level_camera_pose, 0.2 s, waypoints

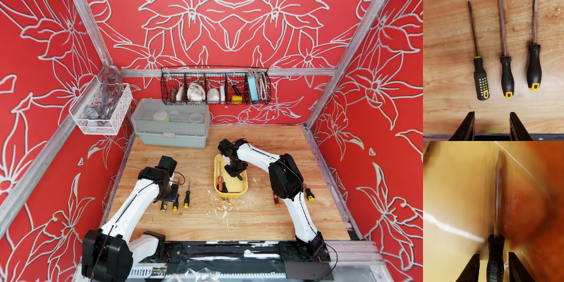R 131 871 513, 12 99 10, 82 -16 55, 30. L -198 777 342, -7 98 17, 99 9 -11, 38. Camera 892, 0 76 65, 100 0 0
R533718378512599510582484555030 L450694336493598517599509489038

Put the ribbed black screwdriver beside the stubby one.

R533718378511599510583485555031 L451694336493598517599509489038
